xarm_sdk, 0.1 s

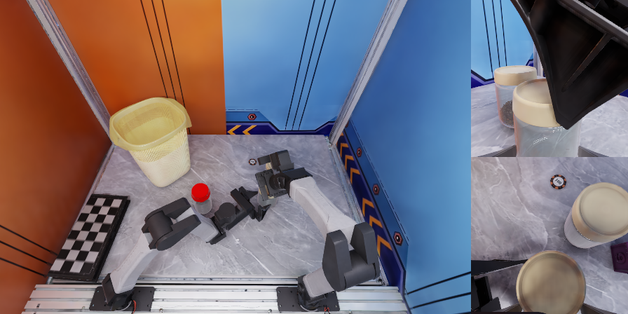R 331 -211 109, 51 15 -85, 33 -94 2, 69. L 345 -178 43, 62 -78 6, -79 -62 0, 71. Camera -126 -67 881, 64 0 -77, 0 -100 0
right.set_servo_cartesian([331.3, -211.0, 109.4, 178.5, -31.8, 19.9])
right.set_gripper_position(797)
left.set_servo_cartesian([344.7, -177.9, 42.8, 2.2, -86.4, 126.0])
left.set_gripper_position(820)

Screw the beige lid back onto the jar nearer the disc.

right.set_servo_cartesian([329.1, -204.1, 107.6, 179.8, -31.6, 6.7])
right.set_gripper_position(682)
left.set_servo_cartesian([337.8, -180.2, 36.1, 0.1, -87.6, 127.1])
left.set_gripper_position(695)
